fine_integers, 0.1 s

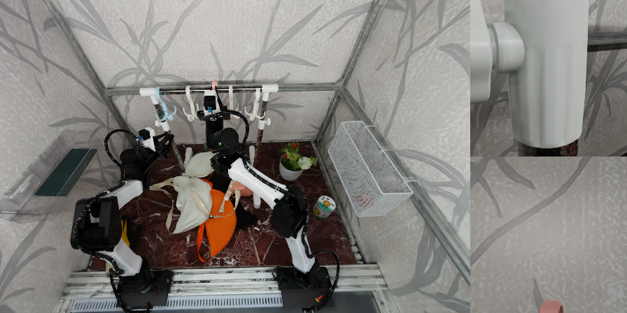R 447 11 560, 80 1 59, 0 -100 1, 10. L 488 229 328, 80 -57 20, -58 -81 1, 23. Camera -116 -52 897, 65 0 -76, -2 -100 -1
44732,1140,56041,14124,181,28012,951,48820,22863,32790,16527,-5182,20185,2281

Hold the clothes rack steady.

42871,1278,56646,13762,177,28107,0,48831,22852,32792,16531,-5187,20177,0
